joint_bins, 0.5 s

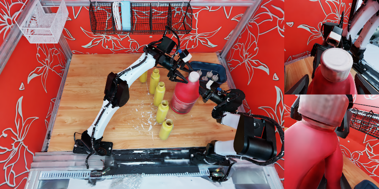R joints -11 79 20 64 -64 -16, 317 -214 209, 61 79 2, 75 -58 33, 16. L joints -37 139 138 -50 78 45, 316 -153 273, -50 -86 -15, -87 49 7, 76. Camera -165 44 871, 51 3 -86, 8 -100 1

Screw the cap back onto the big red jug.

128 128 128 128 128 128 0 120 121 109 164 120 104 204
